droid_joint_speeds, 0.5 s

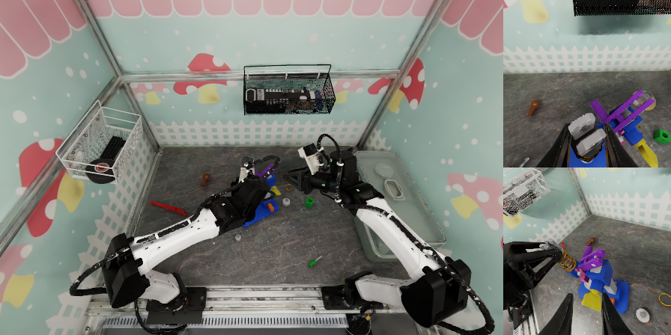R joints 19 73 63 -18 -37 8, 327 -87 291, 48 79 -37, 70 -60 -39, 27. L joints -55 82 68 -17 -46 -24, 332 51 277, 93 -6 -36, -6 -100 2, 31. Camera -115 47 883, 63 -1 -78, -1 -100 0

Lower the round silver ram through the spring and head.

[0.00, 0.00, 0.00, 0.00, 0.00, 0.00, 0.71, 0.00, 0.00, -0.03, 0.01, 0.00, 0.00, 0.80]
